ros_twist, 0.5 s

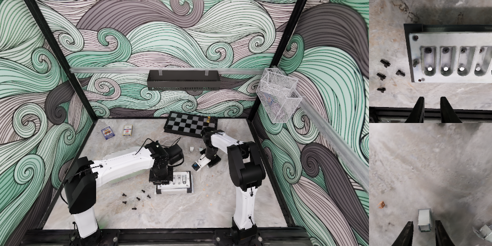R 347 -210 32, -1 0 -100, 81 58 -1, 28. L 206 28 110, 1 1 -100, 4 -100 -1, 21. Camera -123 -65 854, 69 -1 -72, 0 -100 1

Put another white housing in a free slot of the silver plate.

right_twist: {linear: {x: 0.000, y: 0.001, z: -0.001}, angular: {x: -0.01, y: 0.00, z: 0.01}}
right_gripper: {position: 0.000}
left_twist: {linear: {x: -0.024, y: 0.043, z: 0.057}, angular: {x: 0.09, y: 0.06, z: 0.00}}
left_gripper: {position: 0.020}
